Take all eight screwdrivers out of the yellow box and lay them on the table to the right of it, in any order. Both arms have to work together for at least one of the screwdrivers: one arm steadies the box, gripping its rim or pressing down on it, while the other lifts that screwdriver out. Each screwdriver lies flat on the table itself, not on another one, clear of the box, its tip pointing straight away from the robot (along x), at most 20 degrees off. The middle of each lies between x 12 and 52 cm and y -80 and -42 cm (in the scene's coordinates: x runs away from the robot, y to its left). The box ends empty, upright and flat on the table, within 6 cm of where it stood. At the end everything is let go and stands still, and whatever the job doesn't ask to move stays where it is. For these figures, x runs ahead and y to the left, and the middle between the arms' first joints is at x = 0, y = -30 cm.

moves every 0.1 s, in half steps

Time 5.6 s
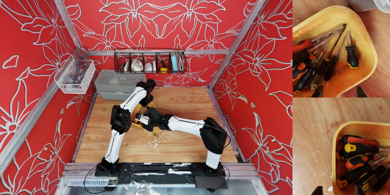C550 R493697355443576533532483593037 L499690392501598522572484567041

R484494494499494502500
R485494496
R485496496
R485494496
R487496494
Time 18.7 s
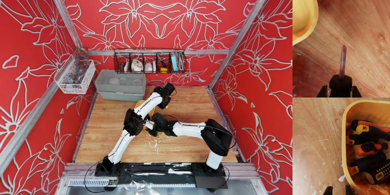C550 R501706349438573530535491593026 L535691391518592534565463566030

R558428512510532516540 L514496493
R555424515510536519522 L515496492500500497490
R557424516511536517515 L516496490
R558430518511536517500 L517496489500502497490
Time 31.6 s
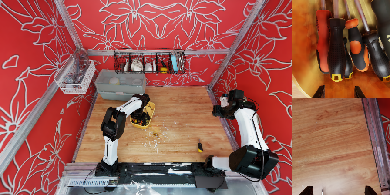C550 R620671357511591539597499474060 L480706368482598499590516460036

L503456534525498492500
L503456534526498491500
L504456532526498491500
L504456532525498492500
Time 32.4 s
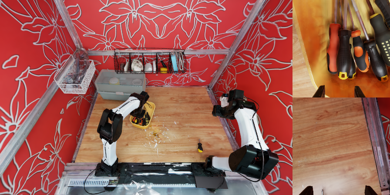C550 R620671357511591539597499474060 L480700371486599510591517462036

hold
hold
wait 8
R486514483496500502495
R474526465489500504495
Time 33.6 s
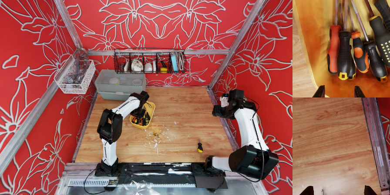C550 R620670357511591540597499474058 L480700372486598510591517462036

R463544445483502504500 L500504497
R454560430476502506500 L500504497
R453568422472504508500
R456566421471506507500
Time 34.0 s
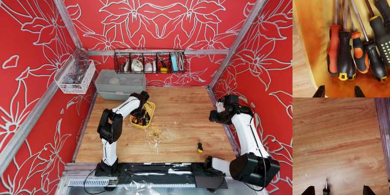C550 R613676348509594533597500476056 L480700372486598510591517462036

R456564421471506507500
R456564421471506507500
R458566420471506507500
R459566418469506506500
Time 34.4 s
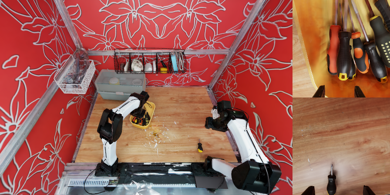C550 R605684338505597523597500476056 L480700372486598510591517462036

R459566418471506504500
R460566420471508504500
R476550438476508503500
R481550445477508502500
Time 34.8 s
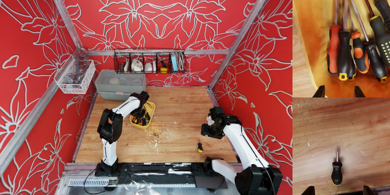C550 R599691330503599513597500475056 L480700372486598510591517462036

R483548452477508502500
R480554449477504502500
R487540460483504501500
R491538467486504501500
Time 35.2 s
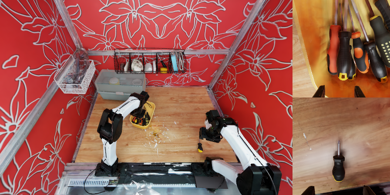C550 R597696325502600507597500474056 L480700372486598510591517462036

R492536472489504501500
R492538472489504501500
R492536475489502501500
R492532478492502501500
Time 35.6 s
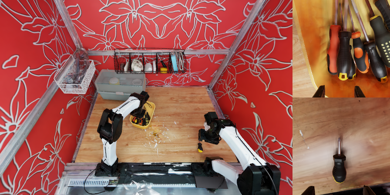C550 R596699323502600505596499473056 L480700372486598510591517462036

R492532478492502501500
R494532476492502501500
R494530476492502501500
R497524479492502501500
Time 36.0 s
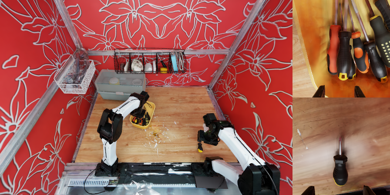C550 R595702322502600504596499473056 L480700372486598510591517462036

R497520479492502501500
R498516480492500501500
R498516480492500501500
R498516480490500499500
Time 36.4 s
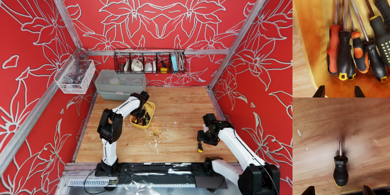C550 R595702322502600505596499472056 L480700372486599510591517462036

R498516480490500499500
R498514480492500501500
R499508486493500502500
R499504492
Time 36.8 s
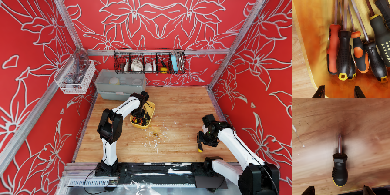C550 R595704321502600502596499473056 L480700372486599510591517462036

R501502496
hold
hold
hold
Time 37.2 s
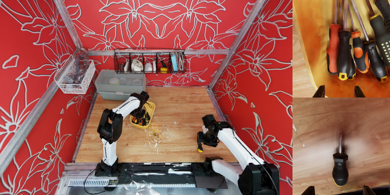C550 R595704320502600502596499473056 L480700372486599510591517462036

hold
hold
hold
hold
